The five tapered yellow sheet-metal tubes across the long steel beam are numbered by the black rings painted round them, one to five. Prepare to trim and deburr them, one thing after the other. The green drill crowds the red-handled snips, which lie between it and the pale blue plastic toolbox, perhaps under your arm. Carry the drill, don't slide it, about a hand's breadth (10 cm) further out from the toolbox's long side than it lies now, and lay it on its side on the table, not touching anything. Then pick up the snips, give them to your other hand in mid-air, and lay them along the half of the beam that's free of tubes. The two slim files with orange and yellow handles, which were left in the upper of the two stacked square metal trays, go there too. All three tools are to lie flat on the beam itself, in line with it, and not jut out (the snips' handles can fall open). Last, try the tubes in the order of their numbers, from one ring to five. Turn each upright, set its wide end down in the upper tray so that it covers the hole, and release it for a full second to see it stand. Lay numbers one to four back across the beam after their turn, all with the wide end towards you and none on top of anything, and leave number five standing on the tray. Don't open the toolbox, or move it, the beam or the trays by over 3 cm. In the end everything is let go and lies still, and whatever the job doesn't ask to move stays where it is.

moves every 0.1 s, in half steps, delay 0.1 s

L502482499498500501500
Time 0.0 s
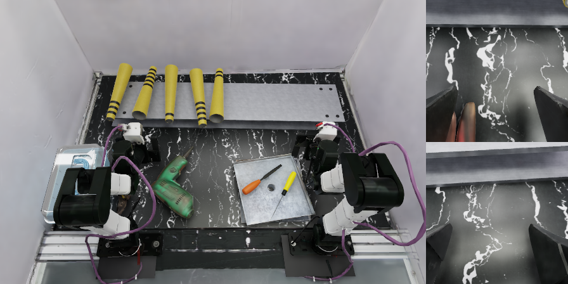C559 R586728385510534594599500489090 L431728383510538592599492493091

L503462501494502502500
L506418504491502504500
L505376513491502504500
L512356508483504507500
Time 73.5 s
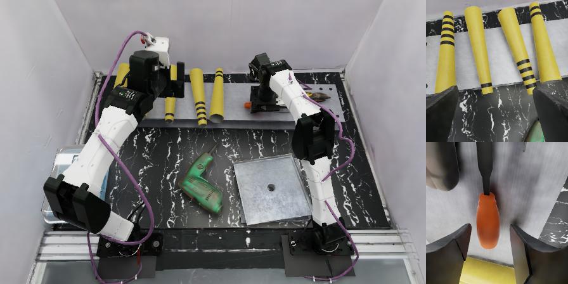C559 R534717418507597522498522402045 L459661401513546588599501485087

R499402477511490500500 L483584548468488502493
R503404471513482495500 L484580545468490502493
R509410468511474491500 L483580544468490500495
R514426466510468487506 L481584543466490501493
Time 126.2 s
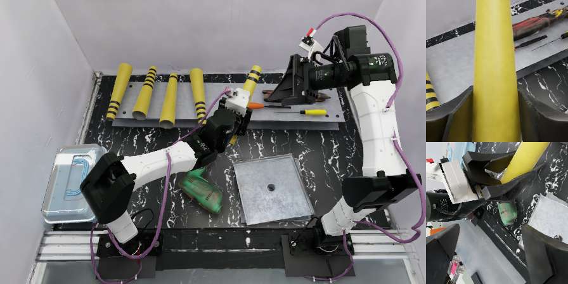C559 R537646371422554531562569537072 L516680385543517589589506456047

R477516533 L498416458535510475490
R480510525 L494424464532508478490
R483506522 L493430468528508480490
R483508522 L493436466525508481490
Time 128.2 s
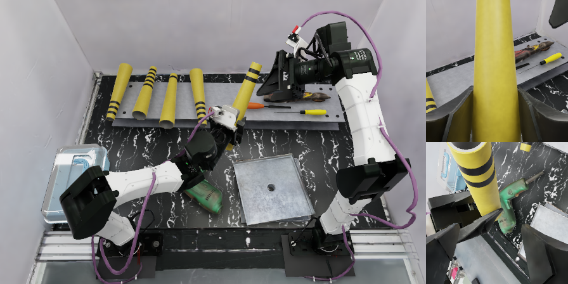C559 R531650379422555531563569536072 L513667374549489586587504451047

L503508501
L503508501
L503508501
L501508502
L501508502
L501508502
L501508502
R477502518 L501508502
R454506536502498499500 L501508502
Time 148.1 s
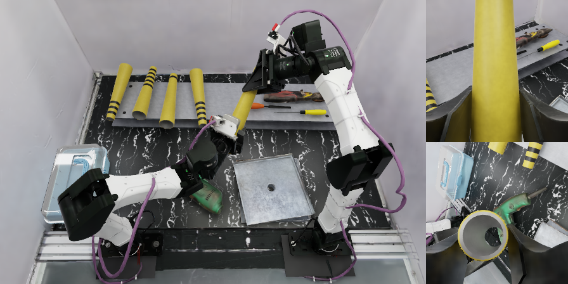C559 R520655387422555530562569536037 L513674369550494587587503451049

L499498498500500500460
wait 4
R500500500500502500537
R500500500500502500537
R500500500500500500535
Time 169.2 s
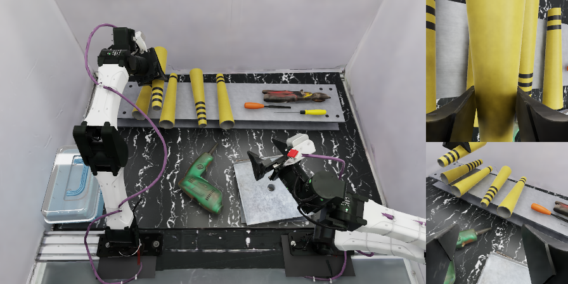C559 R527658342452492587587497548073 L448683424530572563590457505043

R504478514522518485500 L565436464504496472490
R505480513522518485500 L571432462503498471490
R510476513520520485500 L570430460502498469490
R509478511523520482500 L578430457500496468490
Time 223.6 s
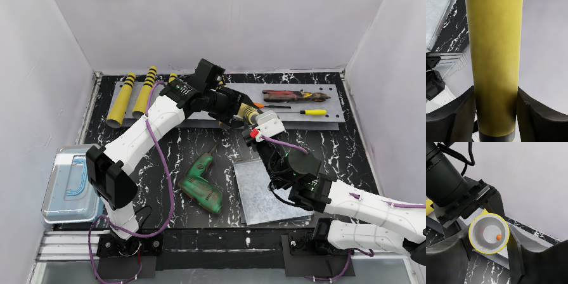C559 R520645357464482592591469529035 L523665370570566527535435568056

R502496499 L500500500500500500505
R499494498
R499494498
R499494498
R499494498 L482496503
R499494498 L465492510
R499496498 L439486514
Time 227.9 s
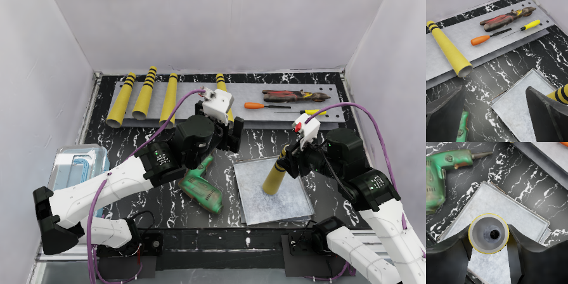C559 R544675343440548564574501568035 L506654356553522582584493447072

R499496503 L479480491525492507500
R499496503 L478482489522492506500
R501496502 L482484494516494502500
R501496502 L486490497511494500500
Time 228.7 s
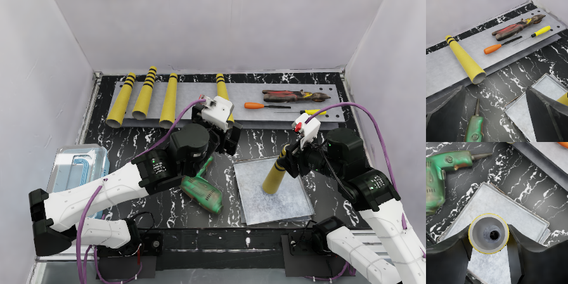C559 R544675343440548564574501568035 L504651355550514585586505449072

L494500496
L497496497
L497496499
hold
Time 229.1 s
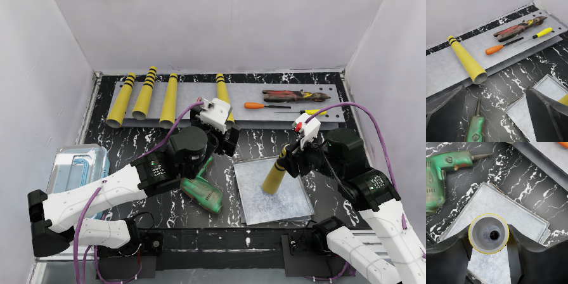C559 R544675343440548564574501568035 L503650354549512586586505450072

hold
L502504499
L502504499
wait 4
R502504499
R504510498
R506516500
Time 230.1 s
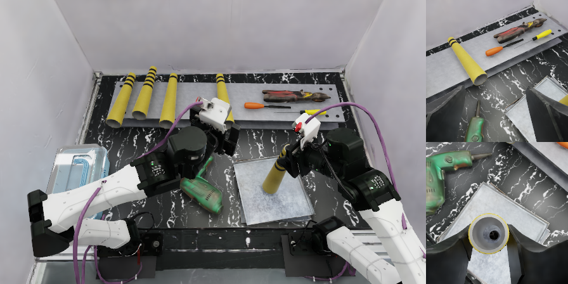C559 R544675344440548564574501568035 L503650354549512586587504450072

R506518498
R505524496
R501528497
R499526498
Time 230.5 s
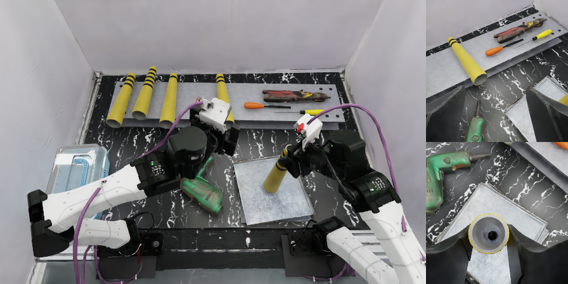C559 R545676344440547565574500567035 L503650354549512586587504450072

R499520498
R499516498
R499514498
R499514498
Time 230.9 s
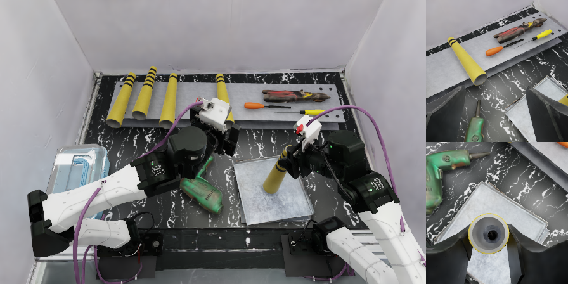C559 R545677344440547565574500568035 L503650354549512586587504450072

R499514498
R501512497497500499514
R499508498
R499504498
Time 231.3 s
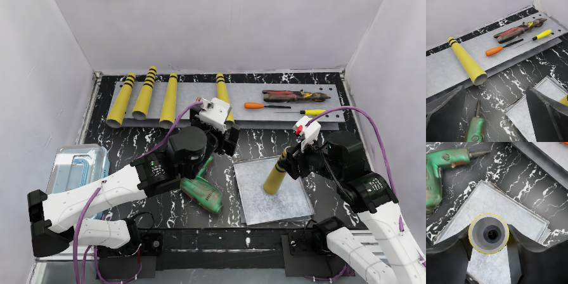C559 R545678344440547565574501568040 L503650354549512586587504450072

R501506497497500499491
R501510497495500498489
R503512497495502498492
R502510495
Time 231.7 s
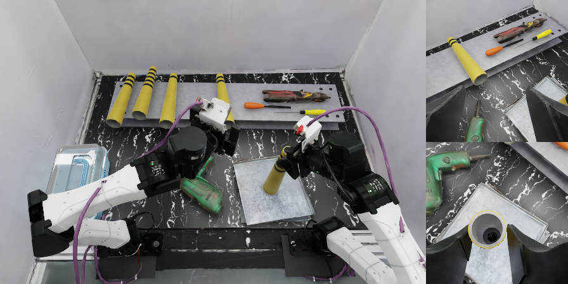C559 R545677344440546565574500568038 L503650354549512586587504450072

R502508495
R503508497
R504508498495502498540
R503506497495502498540
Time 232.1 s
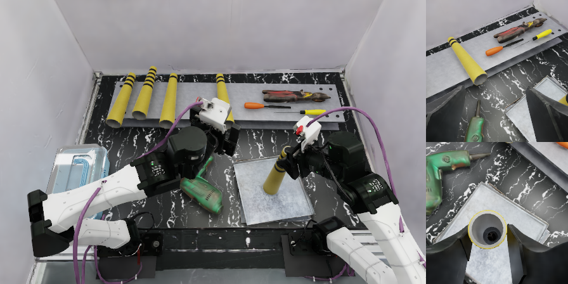C559 R545678344440546565574500568042 L503650354549512586587504450072

R501504497497500499530
hold
R500496500
hold
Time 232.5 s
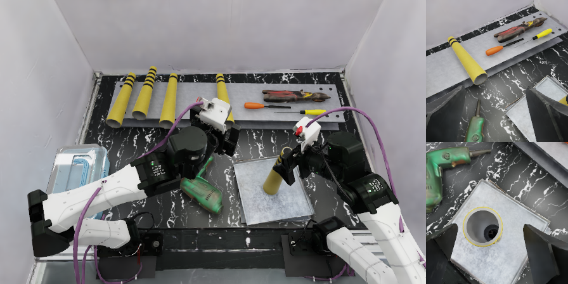C559 R545678343440548564574501568077 L503650355549512586587504450072

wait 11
R501498502500500500460
R500498500500500500460
R500496500500500500460
R500496500501500502461
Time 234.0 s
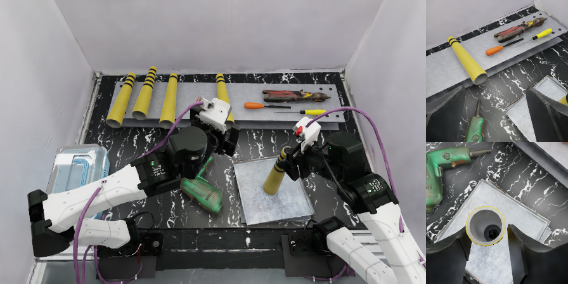C559 R545678343440547564574501568037 L503650355549512586587504450072

R500496500500502500465
R500496500500500500466
R500496500502500499466
R500496500
R500496500
R496478502495500504490
R493460505488502507490
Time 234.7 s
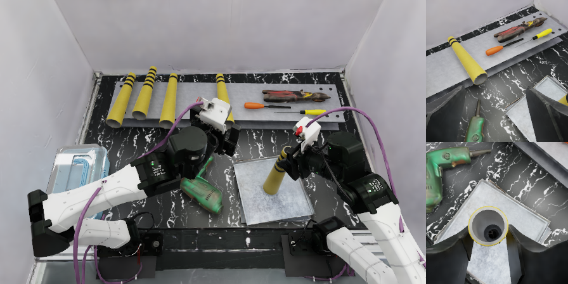C559 R545678343440548564574501568035 L503650354549512586587504450072

R487430510481502512490
R479416517473502518490
R475420513470502521490
R468432522464500523490
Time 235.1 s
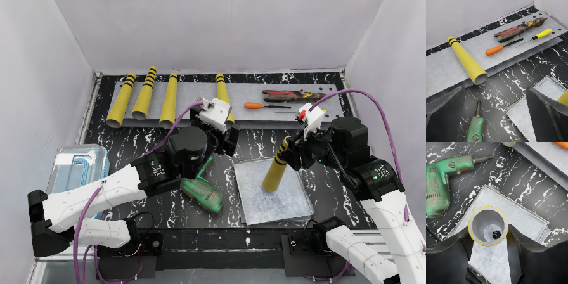C559 R543666347440551562575510565035 L503650354549512586587504450072

R463446531459500526490
R464456532463500526490
R460466545463500526490
R458474550463498526490
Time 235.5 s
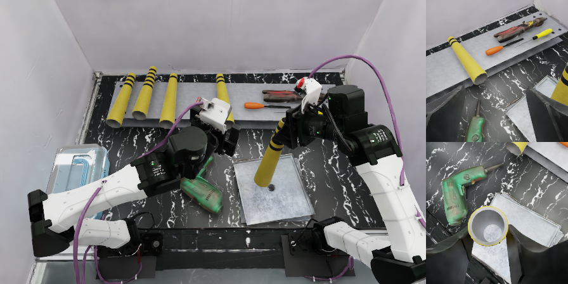C559 R539660354437555555575525561035 L503650354549512586587504450072

R455472558464498528490
R452476567464498528490 L502508504
R453480565464500528490 L503516507
R453476565464500528490 L504522509
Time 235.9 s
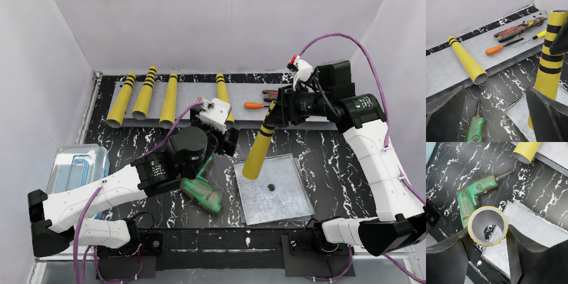C559 R534658366433558547573541554035 L503651354549513586587505450072

R466480542473500524490 L505512511
R468480537474498521490 L506512515502500495500
R469482530474498521490 L509512518503500492500
R469474535477498523490 L508518520503500492500
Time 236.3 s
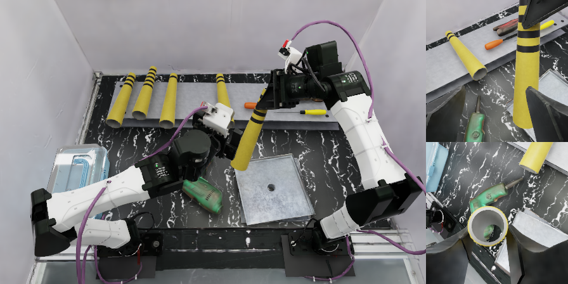C559 R529657376430558541571552547035 L504656354550515585586506449072

R473484533476498521490 L507516521503498492500
R479490522477498518490 L505506522505498491500
R484488509480498515490 L501494519505498491500
R486486504484498513490 L501490519505498491500
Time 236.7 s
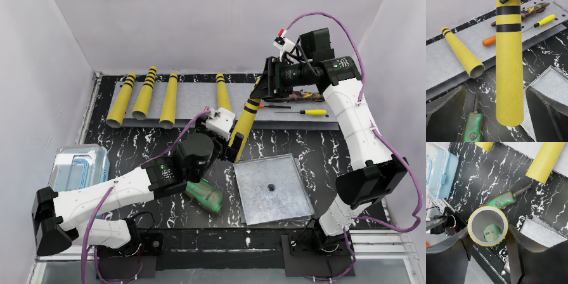C559 R525656384427557537568560542035 L505662356550516585585506448072

R487486501486496512490 L499490518505496491500
R488488503486496512490 L501494517505496491500
R487492505486496512490 L499498518504496494500
R489494505484496513490 L499498518504496494500
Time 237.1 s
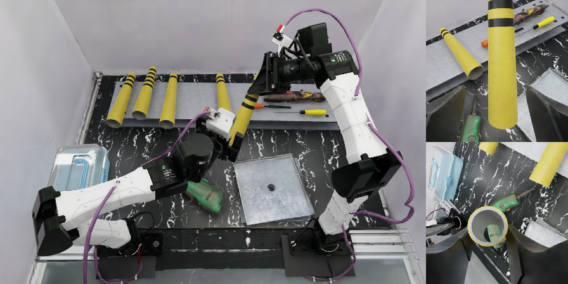C559 R523655386426556536567563540035 L506663356550515585585506448072

R489492505484498513490 L499496518504498494500
R491490499488498512490 L498492516504498494500
R493490494489496511490 L497490514504498494500
R495492489491496510490 L496486512504498494500
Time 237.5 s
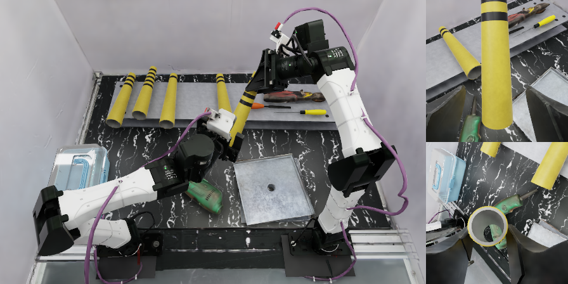C559 R522655388425556535566565538035 L506664357550515585586505448072

R495490489491496510490 L496486512504496494500
R495492489493496509490 L496486512504496494500
R495492489492496508490 L496486512504496494500
R496494491492496508490 L496488510505498496500
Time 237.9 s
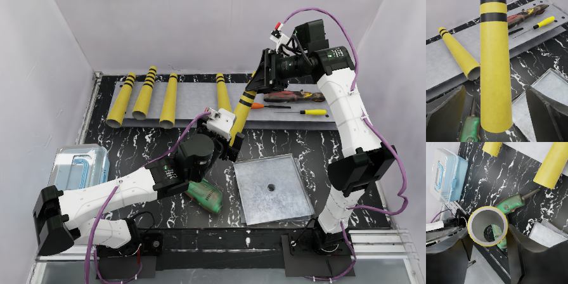C559 R522654387424556534565566537035 L506664357550514585586505449072

R499496492495498504490 L497492508
R498500496 L499496503
L500498500
hold
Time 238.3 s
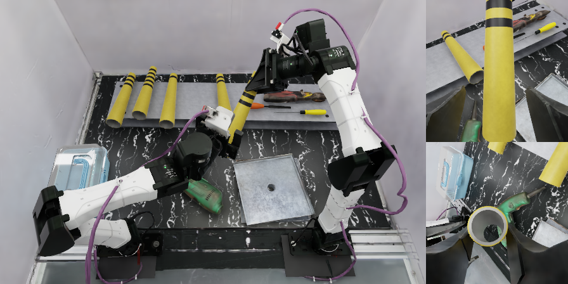C559 R522653387422554531563569536035 L505663359550512586586504450072

hold
hold
hold
L511524517
L525546533496500502500
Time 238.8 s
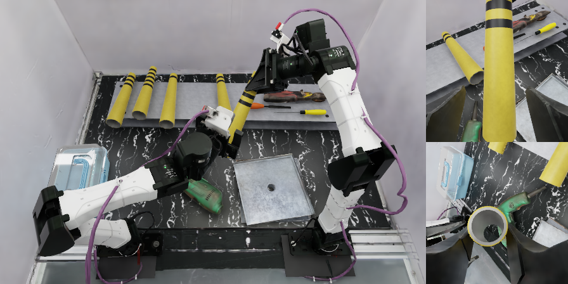C559 R522653386422554531563569536035 L505662359550512586586504450072

L525544533
L527546534
L527532528
L524520527503502492500
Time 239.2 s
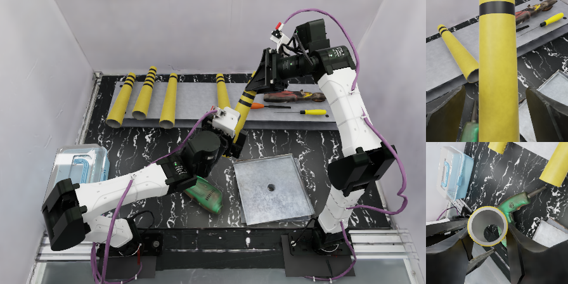C559 R522653386422554531563569536035 L509671364549516586586506450072

L521520526
L512508514
L508494508
L503488503
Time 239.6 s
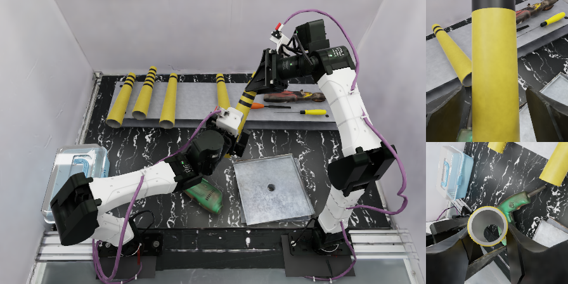C559 R522654386422555531563569536035 L511675367549515586586505450072

L503490503
L501494502
L501496502
hold
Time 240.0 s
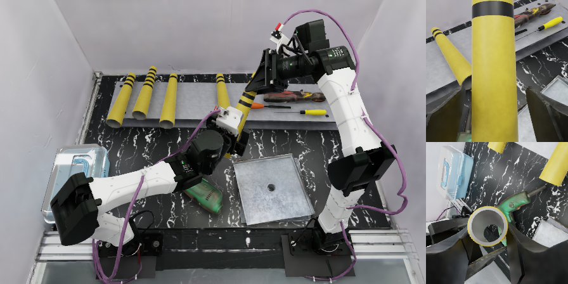C559 R522654386422555531563569536035 L512674367550513586586504449072

hold
L500500500498500501460
L500500500498500501460
L500500500498500501460
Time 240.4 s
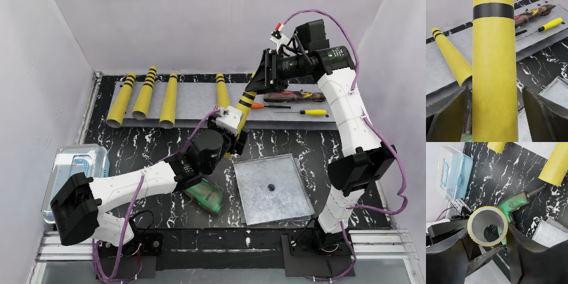C559 R522654387422555531563569535035 L512674367550513586586504449056

L500500500498500501460
L500500500498500501460
L500500500498500501460
hold
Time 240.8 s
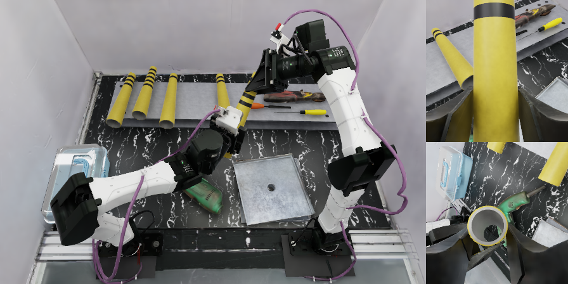C559 R522654387423555531563569535035 L512674367550513586586504449048

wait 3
R500496500501500502538
R500496500501500502538
R500496500501500502536
R501498497500498500505 L503490501
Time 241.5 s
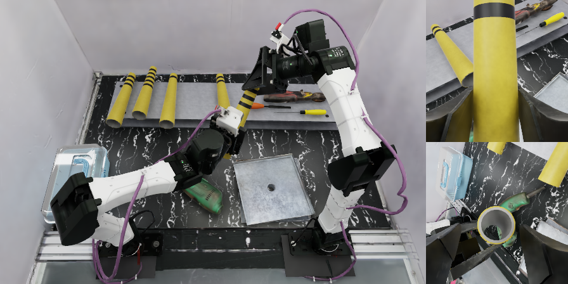C559 R522654387422555532563569536070 L511676367550516585586506449048

R500500496 L503482503506500493490
R500500496 L503482503506500493490
R500500496 L503482503506500493490
R513496484 L503482503506500493490
R525490470 L503484501504500494490
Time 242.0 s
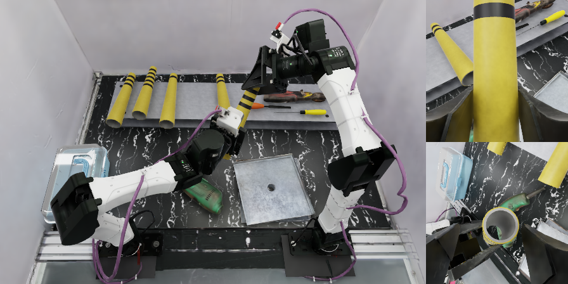C559 R522654387422554532563569536072 L511675367550516585586505449048

R545484451 L503490501
R560478436 L500494500
R559478434
R560482430 L490504513494496502490
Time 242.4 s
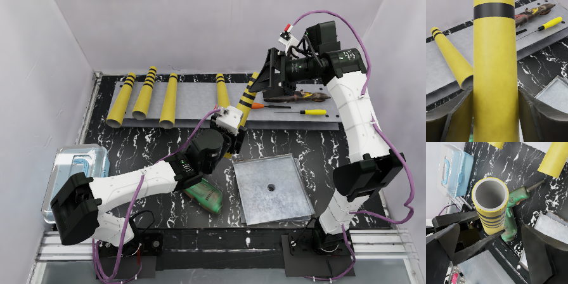C559 R528651381423554533563569535072 L512674367550513586586504449048

R557488429 L483508527489492505490
R551498440493496499500 L480510530487490505490
R542500450493496499500 L471522545475486508490
R532504457493494499500 L464538554465484510490
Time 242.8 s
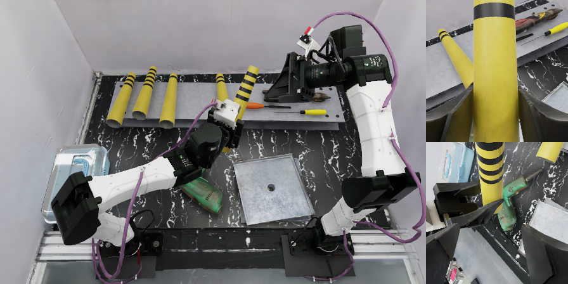C559 R536646373423553535563568536072 L509672372546514587588503453048

R523506467494494500500 L464544549463484511490
R514508477496494500500 L457552552458482513490
R507506484496496500500 L455558549454482515490
R502508488 L461554542458486513490
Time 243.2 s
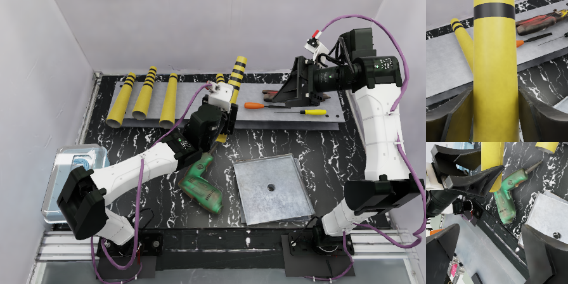C559 R540646369423554533563568536072 L504673382538525589592499461048

R501508493 L454556547456482514490
R501506493 L451560544454482515490
R502506495 L459554537458484513490
R502506495 L452554541455482512490
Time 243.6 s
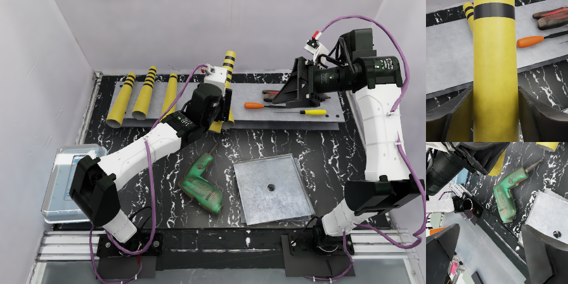C559 R540646368423554533563569536072 L499676393528540587595497470048

R501504497 L448556541452480514490
R500504500 L455550534455482512490
R501504502 L448552537453480513490
R502504504 L443560530450480514490
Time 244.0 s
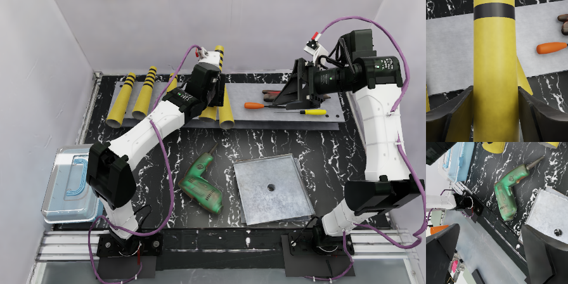C559 R540646367422555531563569536072 L493678404519553583598495481048

R502502504 L452552524453482513490
L449568523455482512490
L449584517453482513490
L456582509455486512490
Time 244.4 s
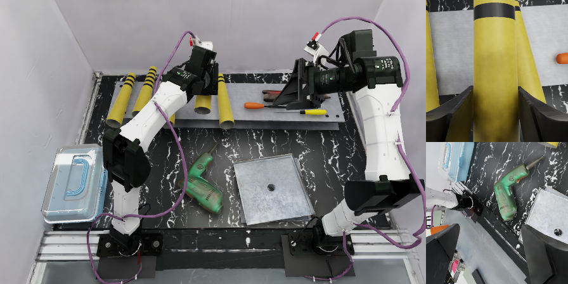C559 R540647367422555531563569536072 L486684415509566574600496491048

L467594505463488511490
L473604492468492511490
L483590479475496508490
L488588481479498507490
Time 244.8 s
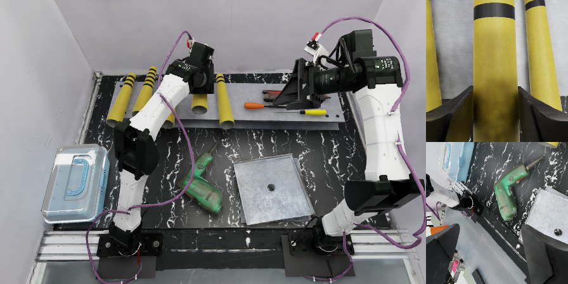C559 R540647367422555531563569536072 L483692419504573568600498496048

L491586489483498507490
L491580495487498505490
L492572497489498505490
L493564494489498505490
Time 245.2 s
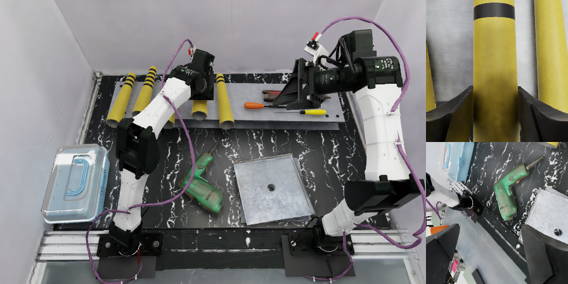C559 R540647367422555531563569536072 L483701419503576564600499496048

L493554494491498504490
L492550492491498504490
L492552490489498505490
L491552489489498505490
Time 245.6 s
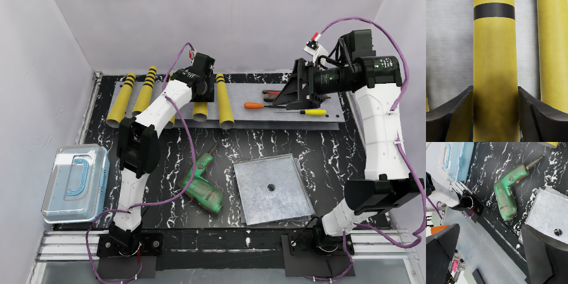C559 R540647368422555531563569535072 L483705420504576565600499496048

L491554489487498505490
L489554485487498505490
L489546485487498505490
L489540483489498505490
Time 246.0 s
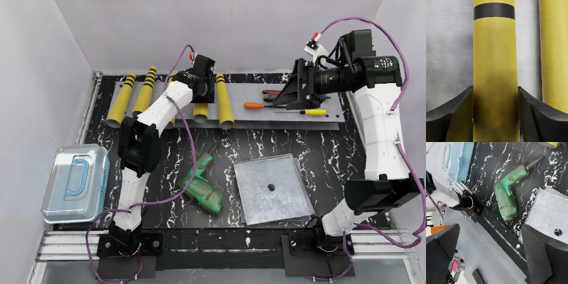C559 R540647368422555531563569535072 L483708421504576564600498496048

L489536483490498506490
L488534481490498506490
L488532481490498506490
L488532481490498506490
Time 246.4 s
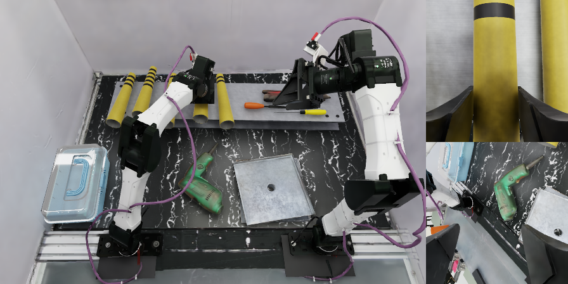C559 R540647368422555531563569535072 L483709421504576564600498496048

L488528481490498506490
L490518487491498504490
L494510490494498502490
L494508492494498502490
